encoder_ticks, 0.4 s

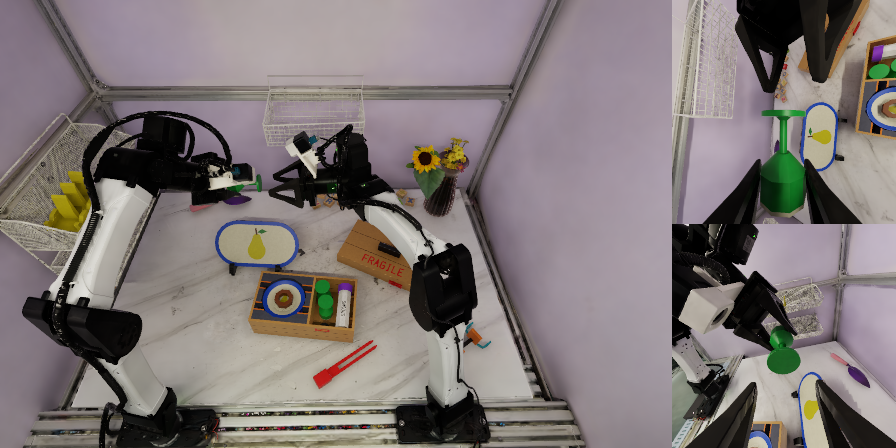R joints 24 116 106 -2 -65 -1, 421 58 354, 2 100 -9, 98 -3 -17, 59. L joints -11 104 123 -69 23 78, 420 152 355, 52 -50 -69, -81 -3 -59, 39. Camera -125 -61 881, 63 -2 -77, -2 -100 0
2320,3369,3259,2026,1314,2035,59,1920,3228,3452,1262,2305,2936,39

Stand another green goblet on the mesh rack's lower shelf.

2334,3182,3086,1716,1602,2052,60,1960,3302,3430,1248,1927,3090,29
